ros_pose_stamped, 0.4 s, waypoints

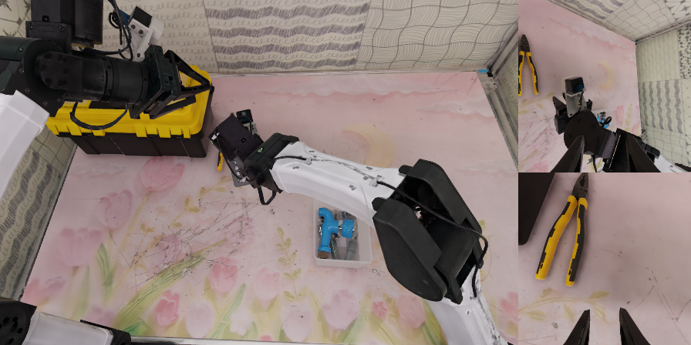R 397 72 64, 56 12 -82, 23 -97 2, 29. L 370 143 329, 43 -66 -62, -9 -71 70, 41. Camera 6 4 703, 50 8 -86, 4 -100 -7
right_pose: {position: {x: 0.3969, y: 0.0720, z: 0.0637}, orientation: {x: -0.948, y: -0.114, z: -0.296, w: 0.026}}
right_gripper: {position: 0.0293}
left_pose: {position: {x: 0.3705, y: 0.1432, z: 0.3293}, orientation: {x: 0.899, y: 0.043, z: 0.220, w: 0.377}}
left_gripper: {position: 0.0406}

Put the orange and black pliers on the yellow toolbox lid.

right_pose: {position: {x: 0.4199, y: 0.0989, z: 0.0697}, orientation: {x: -0.938, y: -0.034, z: -0.344, w: 0.027}}
right_gripper: {position: 0.0292}
left_pose: {position: {x: 0.3704, y: 0.1432, z: 0.3294}, orientation: {x: 0.897, y: 0.044, z: 0.223, w: 0.379}}
left_gripper: {position: 0.0397}
